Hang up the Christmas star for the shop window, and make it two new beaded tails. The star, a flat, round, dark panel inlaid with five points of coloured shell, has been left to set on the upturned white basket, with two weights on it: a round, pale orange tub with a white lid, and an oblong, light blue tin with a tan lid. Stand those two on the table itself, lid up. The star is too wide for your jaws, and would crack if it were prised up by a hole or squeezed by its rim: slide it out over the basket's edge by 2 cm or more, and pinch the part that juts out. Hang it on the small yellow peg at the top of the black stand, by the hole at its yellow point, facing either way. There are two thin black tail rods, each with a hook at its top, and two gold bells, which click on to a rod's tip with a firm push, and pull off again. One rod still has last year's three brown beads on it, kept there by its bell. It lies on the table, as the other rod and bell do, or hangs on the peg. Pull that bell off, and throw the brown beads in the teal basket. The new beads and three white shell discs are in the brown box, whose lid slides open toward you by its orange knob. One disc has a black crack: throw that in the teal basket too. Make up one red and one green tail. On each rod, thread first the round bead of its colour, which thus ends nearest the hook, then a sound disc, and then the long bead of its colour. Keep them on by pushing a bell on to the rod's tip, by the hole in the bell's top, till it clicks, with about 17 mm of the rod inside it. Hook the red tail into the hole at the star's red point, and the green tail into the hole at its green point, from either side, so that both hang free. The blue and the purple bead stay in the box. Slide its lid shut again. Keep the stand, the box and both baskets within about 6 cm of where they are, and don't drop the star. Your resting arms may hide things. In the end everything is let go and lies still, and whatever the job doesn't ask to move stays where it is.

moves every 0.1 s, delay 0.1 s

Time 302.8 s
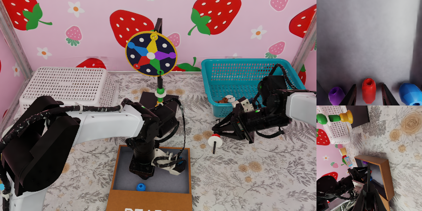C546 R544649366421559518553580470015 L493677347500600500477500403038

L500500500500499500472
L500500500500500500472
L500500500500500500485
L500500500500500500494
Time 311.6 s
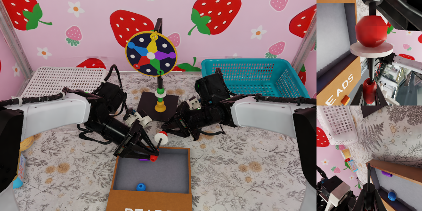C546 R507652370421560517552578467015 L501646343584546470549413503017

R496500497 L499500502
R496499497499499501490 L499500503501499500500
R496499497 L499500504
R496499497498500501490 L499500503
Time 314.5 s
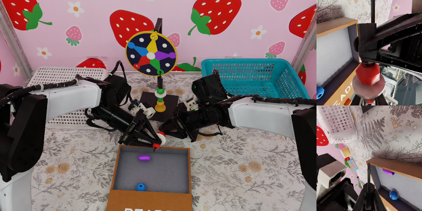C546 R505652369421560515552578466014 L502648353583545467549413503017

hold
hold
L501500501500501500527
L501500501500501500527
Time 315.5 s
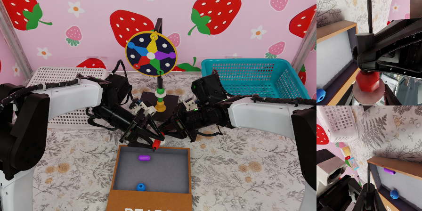C546 R504651368420559514552579466015 L503648354583545467548412502043

R502502501 L473487503500501502500
R502501501 L470486503503502503500
R502501501 L472494490507506507500
R502501501 L472502479510510511500
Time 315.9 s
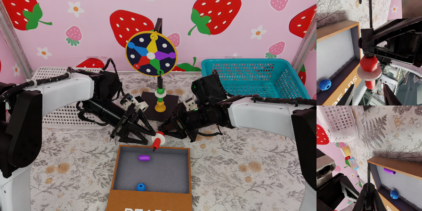C546 R504651368420559514552579466015 L496645356583546467549413501043

R502501501 L473506471514513515500
L471506466517514516500
L470509464519514518500
L469512465519514519500
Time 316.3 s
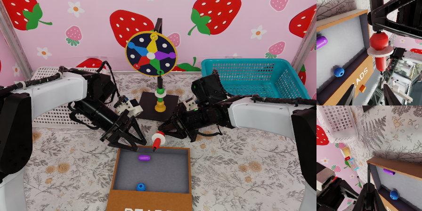C546 R504652368421559515552578466015 L489646349574558466557419486043

L470514467519514519500
L470515470519514519500
L469515472520514519500
L469515474521514519500
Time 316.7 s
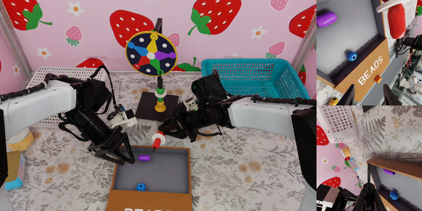C546 R504652368421559515552578466015 L482649337560573468565432466043

L469515475521514519500
L469515476521514520500
L469515477521513520500
L468515478521513520500
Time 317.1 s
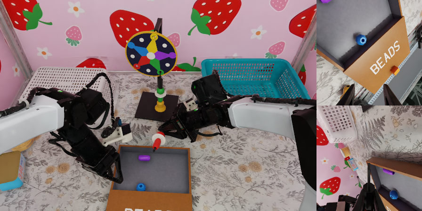C546 R504652368421559515552578466015 L474652327544586475567450446043

L468515480521512519500
L467514481521512520500
L467514482521511520500
L468513483520510519500
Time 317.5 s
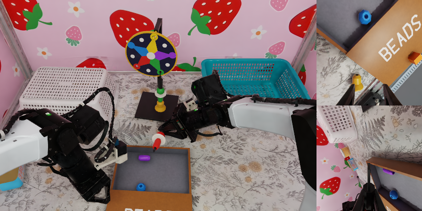C546 R505652368421559515552578466014 L467655317528595487564471429043

L475510492516506515500
L478512497513503514500
L480513499511502512500
L482515498510502511500
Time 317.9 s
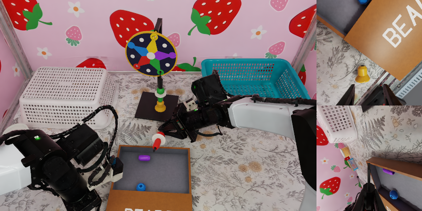C546 R505652368421559515552578466014 L461658311517599498559488420043

L486513502509500508500
L491512506508498506500
L494512508506497504500
L495511508506498504500
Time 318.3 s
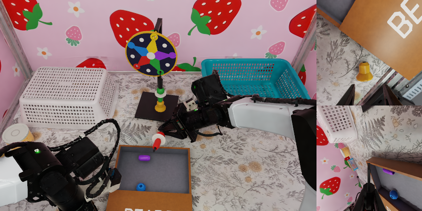C546 R505652368421559515552578466014 L458662309511599502557495418043

L496510508505498503500
L496510508505498503500
L496510507504498503500
L496507507504498503500
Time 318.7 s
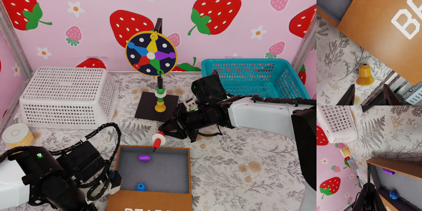C546 R505652368421559515552578466014 L458665310511599503557496418043

L496505507504498503500
L496503507504498503500
L495503506504498504500
L495503505503498504500
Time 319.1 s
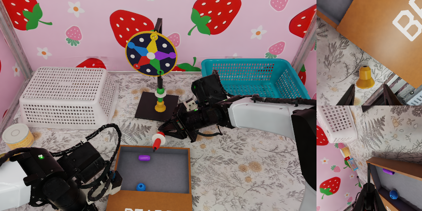C546 R505652368421559515552578466014 L458665310512599503557496418043

L494503505503498504500
L495503504503498503500
L496502503502499502500
L498500502
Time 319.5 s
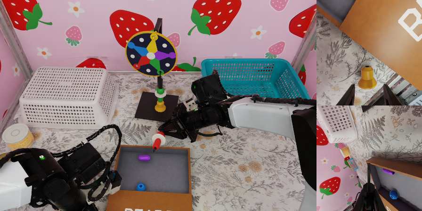C546 R505652368421559515552578466015 L457666311509599505558499419043

hold
hold
hold
hold
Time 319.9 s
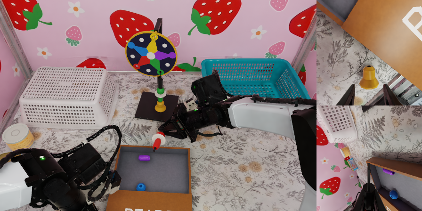C546 R505652368421559515552578466015 L457666311508599506558500419043

L501506500
L501512500
L501518500
L501520500
L502514502
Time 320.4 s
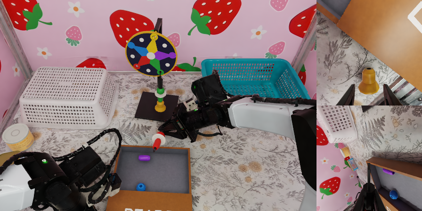C546 R505652368421559515552578466014 L457670311508600506558500419043

L503512502
L503511503
L502512501
L501511501
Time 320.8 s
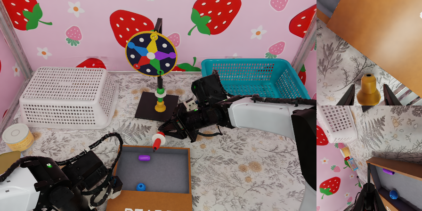C546 R505652368421559515552578466014 L457674311508599506558500419043

L501510501
L501509501
L501509500
L501510500
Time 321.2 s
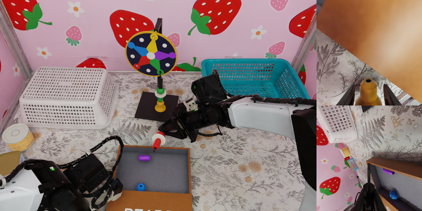C546 R505652368421559515552578466014 L457677311509599506558500419043

L500507500
L500505500
L501502500
L500502500
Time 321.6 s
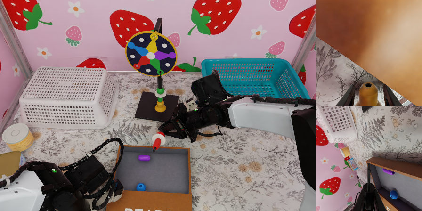C546 R505652368421559515552578466014 L457678311509599507558500419043

L499502499
L499502499
L499502499
L499502499
hold
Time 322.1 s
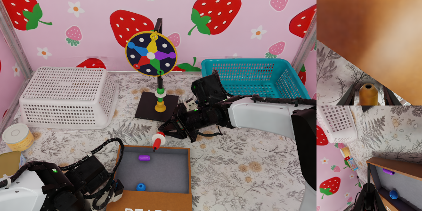C546 R505652368421559515552578466014 L457679311509599506558500419043

hold
hold
hold
L500500500500501500475
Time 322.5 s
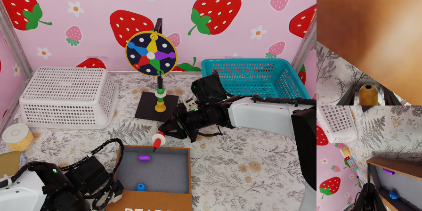C546 R505652368421559515552578466014 L457679311509599506558500418043

L500500500500501500475
L500500500500500500486
L500500500500500500494
L500500500500500500494
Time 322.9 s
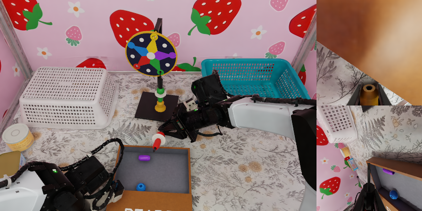C546 R505652368421559515552578466015 L457679311509599506558500418024

L500500500500500500494
L500485500500500500504
L500470500
L500465500
L505459504499498497500
L505460503497496496500
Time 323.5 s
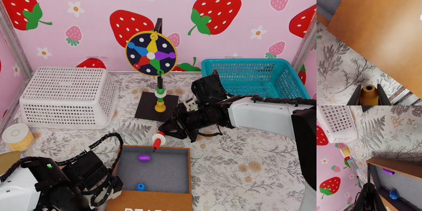C546 R505652368421559515552578466014 L457672312510599507558500418024

L512465504493492493500
L520470507491489488500
L525478509489487484500
L529482510488485482500
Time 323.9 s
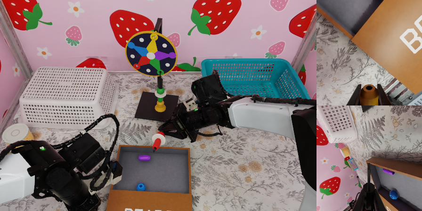C546 R505652368421559515552578466014 L460664315515599504564493423024

L534481512488484479500
L539479515489483477500
L541478518490483476500
L541477519491483476500
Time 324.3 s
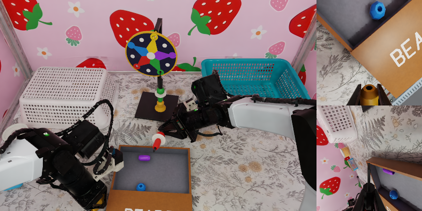C546 R505652368421559515552578466014 L467661318529595495573474437024

L541476520491483476500
L541475521491482475500
L542474522490482475500
L542473523490482474500
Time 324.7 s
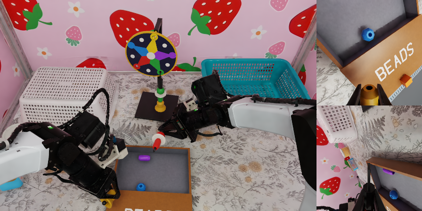C546 R505652368421559515552578466014 L475659322547588492576455454024

L543472524491483474500
L542470525491483474500
L542470524491483474500
L542471522490483474500
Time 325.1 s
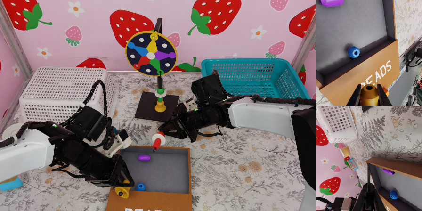C546 R505652368421559515552578466014 L485655328564577494573437473024

R508500506503499500490 L540473521490484475500
R517500512506498500490 L538476519490485476500
R516500512505498500490 L530479513493490481500
R511501507503499500490 L528479513494492483500
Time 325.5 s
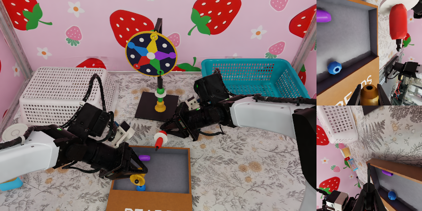C546 R507652370421559517552579469015 L493652334577564501564423492024

R502501500 L526480514496494484500
R498501498 L522483511497496486500
R498501498 L518485511498498489500
R498501498 L515486510500499491500
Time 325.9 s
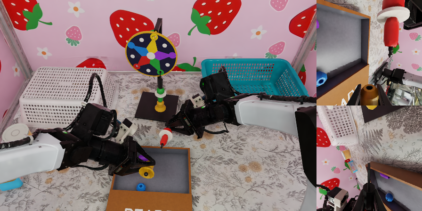C546 R510652372421559518552580470015 L498650338582556505556417502024

R498501498 L513486511501500492500
R498502499 L512485509502501492500
R498502499 L512483509503502493500
L512483511503503493500
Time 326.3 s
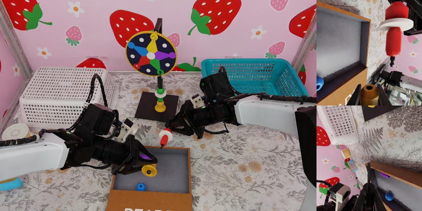C546 R510652372421558517552580470015 L499651340583555505555417506024

L512483513503503493500
L513481515504503493500
L512479512505503493500
L511479509506503493500
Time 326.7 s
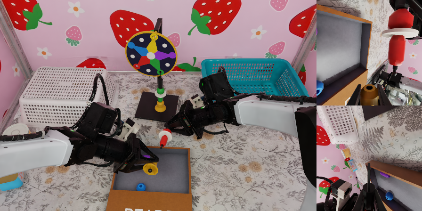C546 R509651371421558517552580471015 L500652342583555504555417508024

L510479507505503493500
R500502501 L509480507505503493500
L509480506505503494500
L509480507505503494500
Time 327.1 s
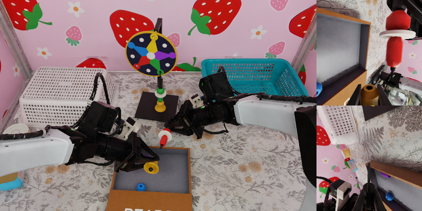C546 R509652372421558517552580471015 L500652342584554504554416507024

L508483506505502494500
L506488503504502496500
L503495500
L501498499
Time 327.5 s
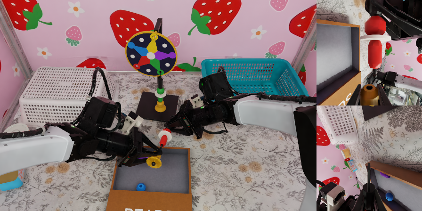C546 R509652372421559517553580470015 L502648344586550505550413503024

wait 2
R498500498500499500490
R496500496501498500490
R496500497
R495500496
R496500497502498500490
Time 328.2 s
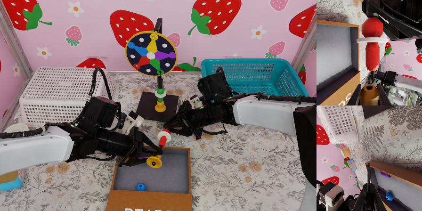C546 R508652371421559516553580471015 L503647344587550505550413502024

R496500497502497500490
R496500496503497500490
R497500497502497500490
R497500498
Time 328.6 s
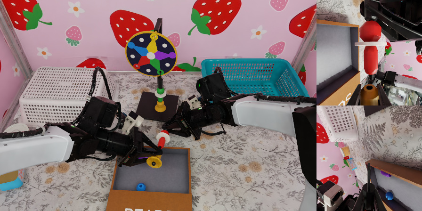C546 R507652370420559515554580472015 L503647344587550505550413502024

hold
hold
hold
hold
hold
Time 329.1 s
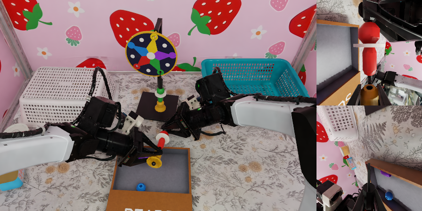C546 R507652370420559515554580473015 L503647344587550505550413502024

R498500499
R498500498
R497500498
R497500498500500500490
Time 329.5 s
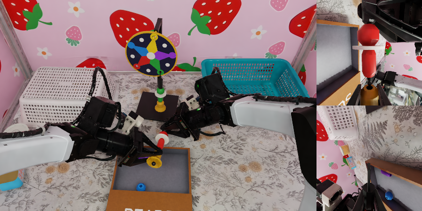C546 R506652369420558514554580474015 L503647344587550505550413502024

R497500498499500500490 L499500502
R498500498 L498500502
R498500498 L498500503
R497501497498501500490 L498500503500499500500
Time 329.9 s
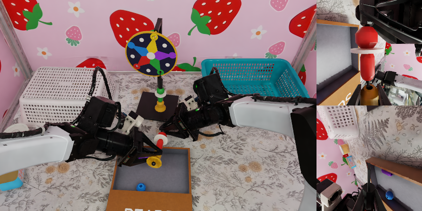C546 R505652369420558513554580475015 L503647344587550504550413502024

R497501497496501500490 L497500504
R497501497497502500490 L498500505
R498501498497502500490 L498499505
R499501498497501500490 L499499504
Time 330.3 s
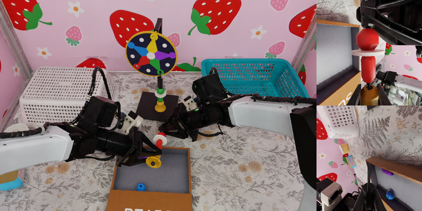C546 R505652368420558513554580474014 L502647344586550505550413503024

L499499503
L500499503
L500500502
L500500502
